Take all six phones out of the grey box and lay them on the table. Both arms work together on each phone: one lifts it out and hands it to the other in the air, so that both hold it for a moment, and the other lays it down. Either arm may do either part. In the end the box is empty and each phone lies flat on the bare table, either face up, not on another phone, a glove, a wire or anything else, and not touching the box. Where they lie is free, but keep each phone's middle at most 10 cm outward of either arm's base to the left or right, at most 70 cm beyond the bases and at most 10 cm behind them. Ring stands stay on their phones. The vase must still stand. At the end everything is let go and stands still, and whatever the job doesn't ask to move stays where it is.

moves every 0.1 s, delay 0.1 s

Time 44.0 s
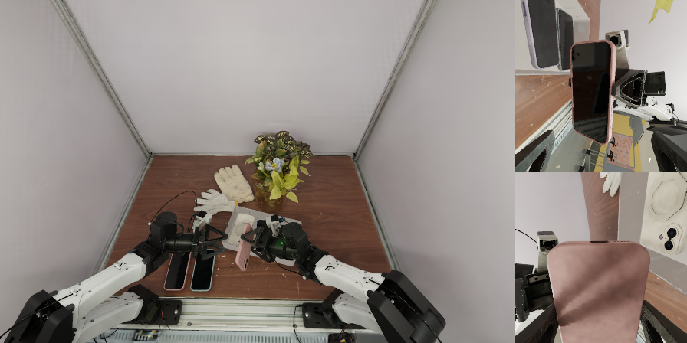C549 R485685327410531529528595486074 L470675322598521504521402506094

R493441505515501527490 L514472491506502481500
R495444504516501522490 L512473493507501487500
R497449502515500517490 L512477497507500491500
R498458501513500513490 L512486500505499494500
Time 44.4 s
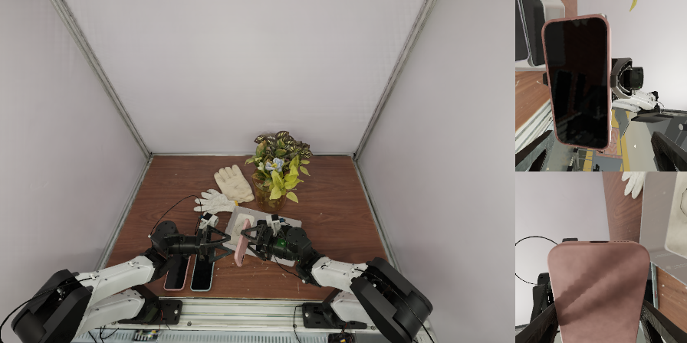C549 R484679329407516533512599488074 L474670319600506501506400505094

R498465500511500511490 L513491502503498496500
R499468500510500510490 L513490503503498496500
R499470500510500509490 L512487504504498496500
R499474499509500507490 L510488504504498496500
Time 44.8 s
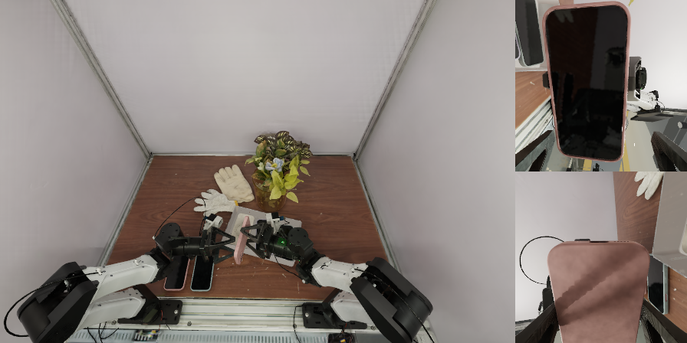C549 R483675329406509534507599492074 L479670318600505500505400504094

R499479499507500506490 L508491504503498496500
R499485500505500504490 L508494503503498497500
R500492501503500502490 L508495503503498497500
R500498501 L506493502504498496500
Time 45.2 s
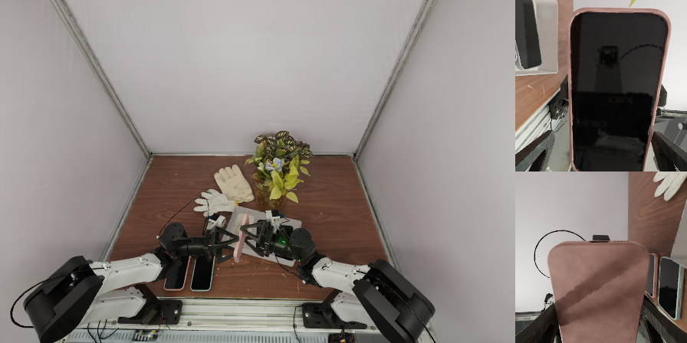C549 R483670329406502533502600498074 L481671318600506501506400505094

L503491503504499496500
L502490502504499496500
L501490502503499497500
L501490501503499497500
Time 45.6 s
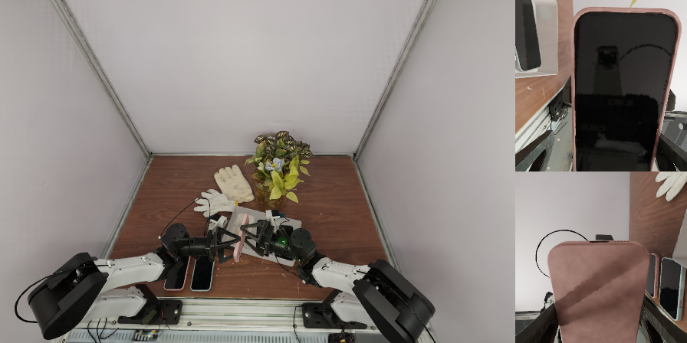C549 R483670329406502533502600498074 L482672319600505501505400504094

L501491501503499497500
L501491501503499497500
L500493500502500497500
L500495500
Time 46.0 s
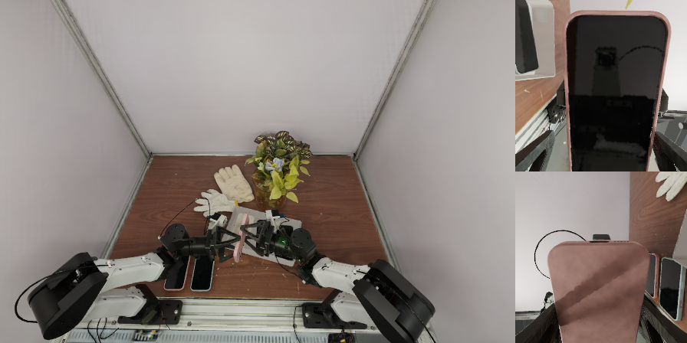C549 R483670329406502533502600498074 L482670319600503502503400502094

L500497500
hold
hold
hold
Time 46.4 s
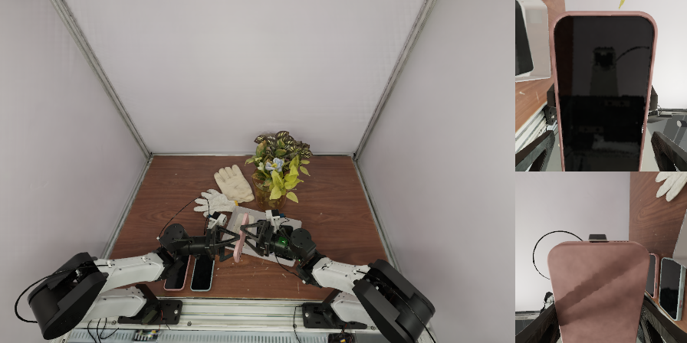C549 R483670329406502533502600499074 L482669319600501502501400501094

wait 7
L500501500500500501460
L500501500500500501460
L500501500500500501460
L500501500500500500460
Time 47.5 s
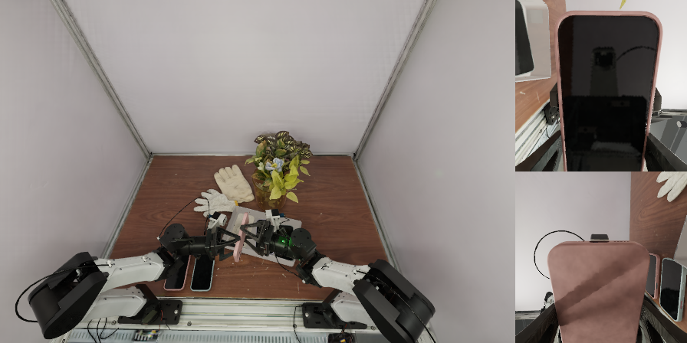C549 R483669329406502534502600499074 L482669319600502502502400501074

L500501500500500500460
L500501500500500500460
hold
hold
R500501500500500500514
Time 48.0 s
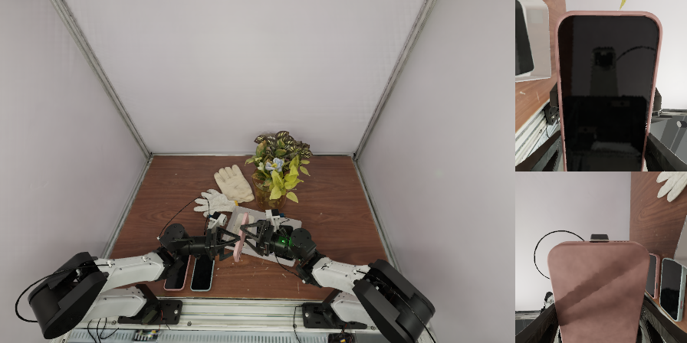C549 R483669329406502534502600499074 L482669319600502502502400501074

R500501500500500500512
R505501498500500500511 L493501499
R510503496 L486498499
R516505494498500496500 L474499501501500504490
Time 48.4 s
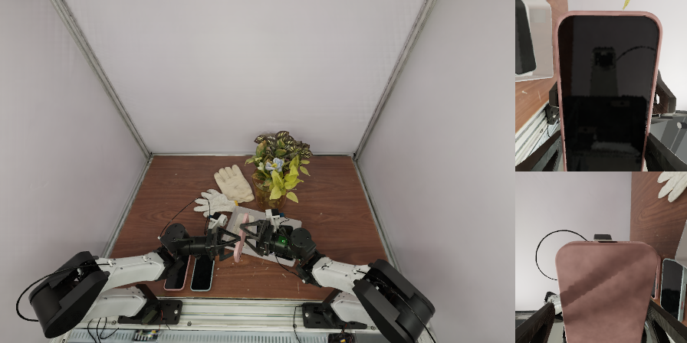C549 R483669329406501534501600500085 L481669320600502502502400502074

R521509491497500492500 L465502503501500508490
R519520490494499484500 L463506508502500516490
R514535490489499476500 L467510510502502522490
R507548494485499470500 L470512516501503525490
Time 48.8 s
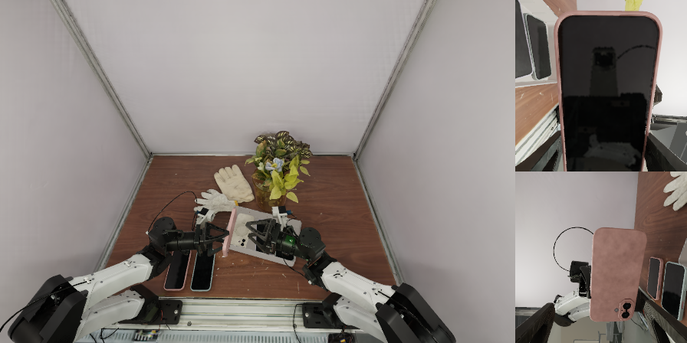C549 R489664328407502536504600505085 L471669325599511508511401501074

R504552497484499469500 L470517518500504527490
R504551497485500474500 L478520506498505521490
R504550498486501476500 L478523504497506519490
R503547499488501476500 L474520506499505518490
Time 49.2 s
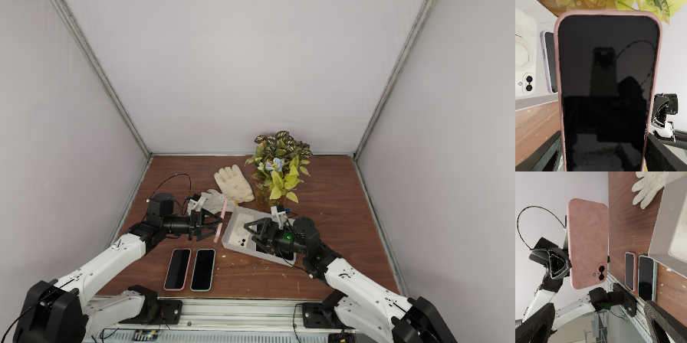C549 R489671328410527534527596495085 L463672335593536510536407500074

R501539501490500478500 L474513513501504517490
R501535503491501479500 L470509518503502517490
R502536503491501479500 L469510515503503517490
R502536503491501478500 L467511517502503518490
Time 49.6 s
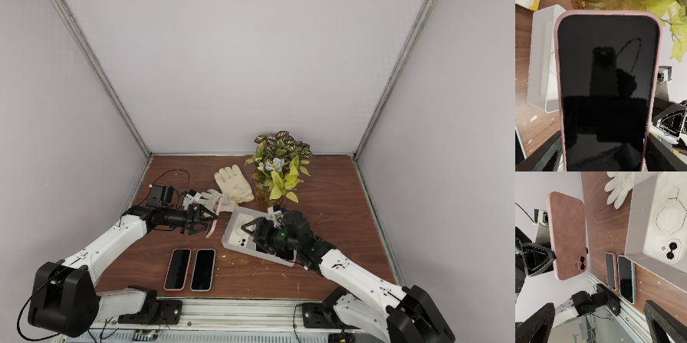C549 R487676331415542532541591490085 L455676343586550511551414500074

R501536505491501477500 L464514516501503519490
R501536506491501477500 L464517513501503519490
R502535505491501478500 L466517508501502518490
R503536506491501477500 L465521504500502518490
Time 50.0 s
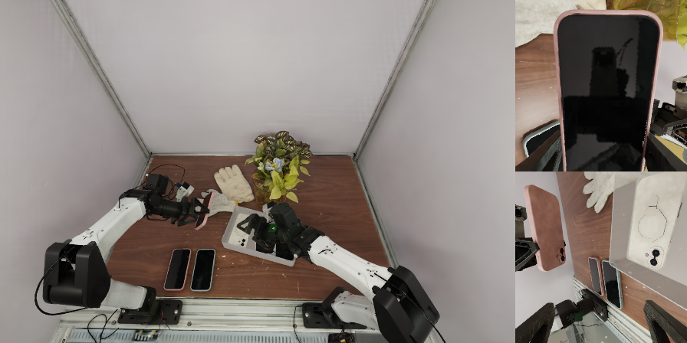C549 R485682336425559529558580485085 L443681352572568513569427498074

R503535507491501477500 L464522503501502518490
R502534507491501478500 L466522503501501517490
R502534505491501477500 L467526500501501518490
R502533503491501476500 L468528498501501519490
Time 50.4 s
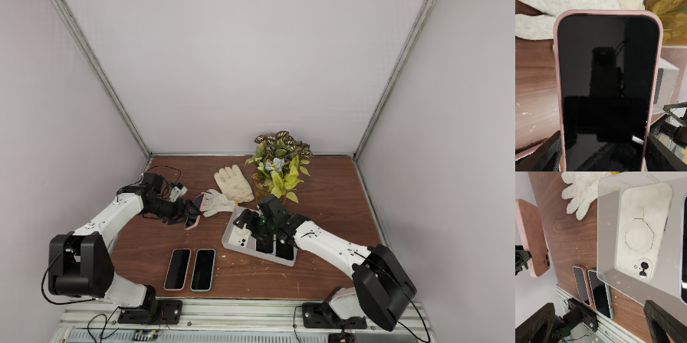C549 R482687341434570527568571482085 L433688354560578515579439497074

R503531501491501477500 L470529497500500517490
R503532503490501475500 L468534494500499520490
R504533503489502473500 L468536493500499521490
R507530500490501476500 L475528494501499518490
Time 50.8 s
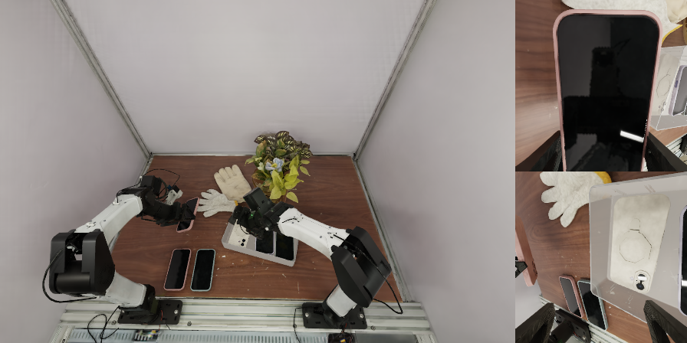C549 R477690346447581524579558479085 L424697355544588516590456497074

R510530497490501475500 L476524495502499518490
R514528495490501474500 L478520496503499518490
R512526497490501475500 L480518496502499518490
R515527494490501475500 L482514496502499518490
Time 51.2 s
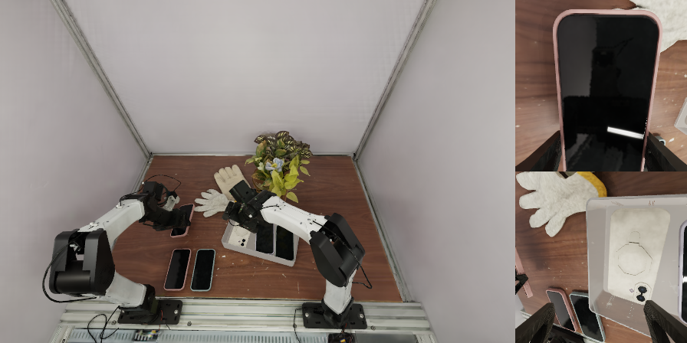C549 R473694352462590520588542477085 L416706353525595517597475499074

R519526491490502475500 L485509497503499517490
R520524490490502476500 L486508496503498516490
R520522490490501478500 L488506496503497514490
R522521490491501480500 L489503497503497512490
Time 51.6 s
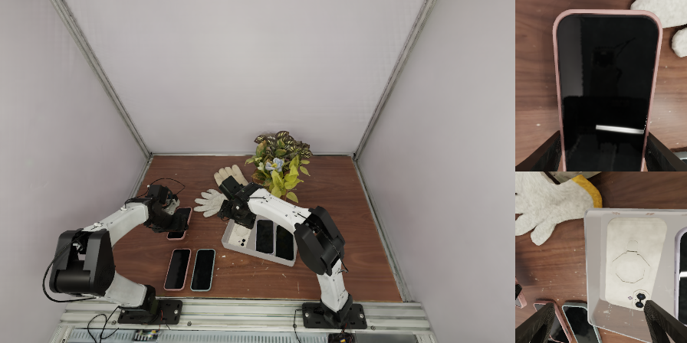C549 R472696354473595517592530475085 L413710353512598518599489497074

R523520491491501481500 L490501498503497510490
R523519492492501482500 L491501498503497509490
R522518492492501483500 L492501497502497508490
R522518490492501485500 L494500496502497506490
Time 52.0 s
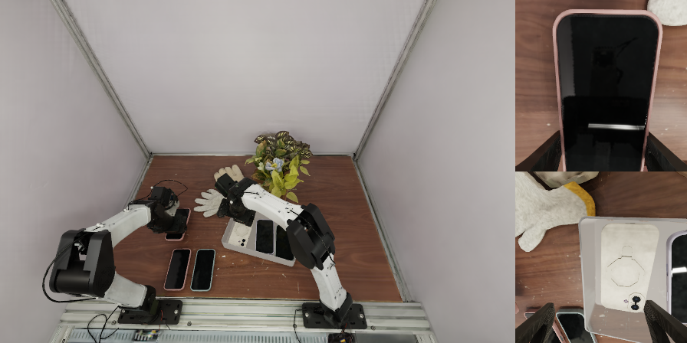C549 R473697356483597514594521474085 L410712353502598520600498497074

R522517488493501487500 L496498497502497504490
R521516487493501489500 L497498496501497503490
R520515488494501490500 L498497497501498502490
R519515488494501490500 L498497496
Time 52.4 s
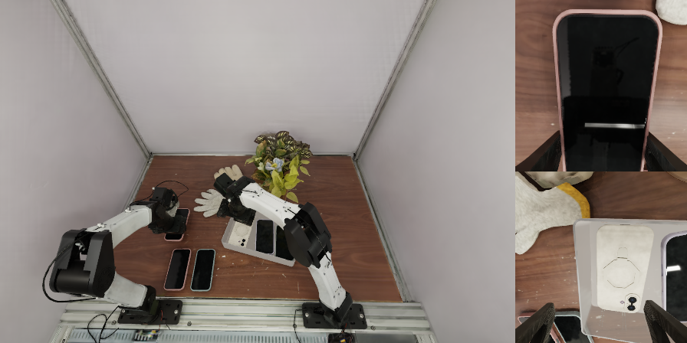C549 R474698356485598513595518474085 L410712353499598521600501498074

R518515488494501490500 L498498496
R516515489494501491500 L499499497
R513512491495501493500
R509508494497501495500
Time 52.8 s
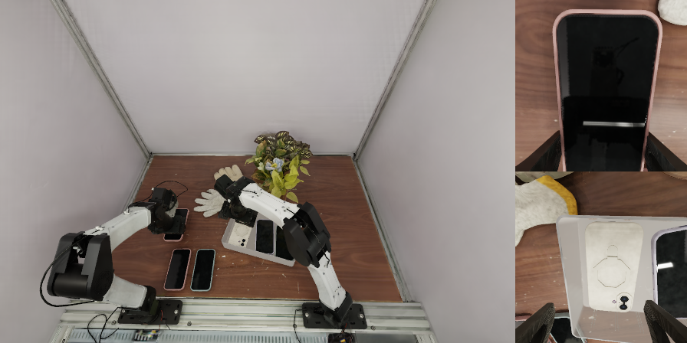C549 R476700354491599510596512473085 L409711352498597522600502499074

R505504496
R502502498
hold
hold
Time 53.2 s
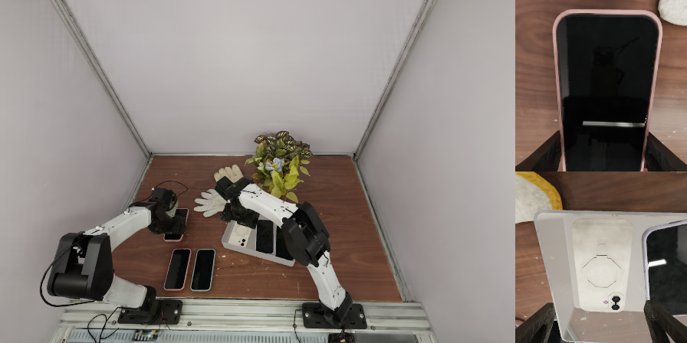C549 R479701353494600508596508473085 L409711352498597522600502500074

hold
hold
R498510502 L500510499
R497520503 L500519499
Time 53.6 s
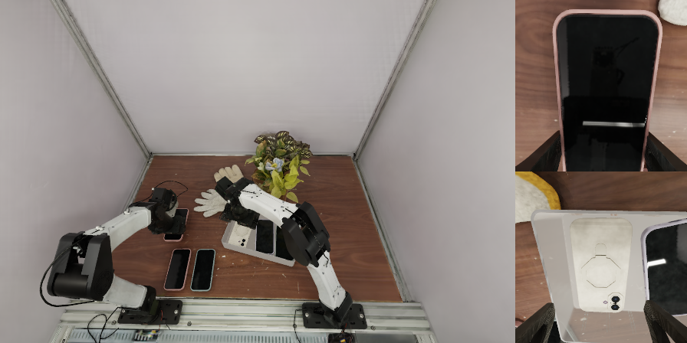C549 R479702353495600507596507472085 L409711352498598522600502500074

R497518503 L500518500
R495519505 L500516503
R494516506502499503500 L501512506
R494516506502499503500 L501511507
